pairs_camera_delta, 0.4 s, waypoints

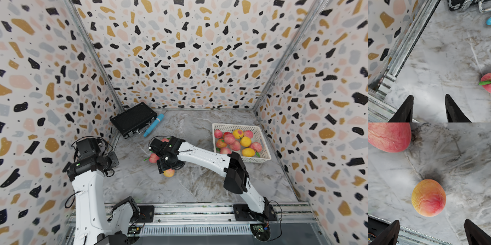R -78 245 693, -14 60 79, 92 -21 32, 85. L -369 197 629, -26 23 94, 86 -39 34, 40. Camera 790, 2 -64 -77

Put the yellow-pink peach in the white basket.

R: position x=-11 y=+44 z=+53 rotation rx=+0.8 ry=-0.8 rz=+0.6 grip=+1 | L: position x=+0 y=+0 z=+0 rotation rx=+0.0 ry=+0.0 rz=-0.1 grip=+1
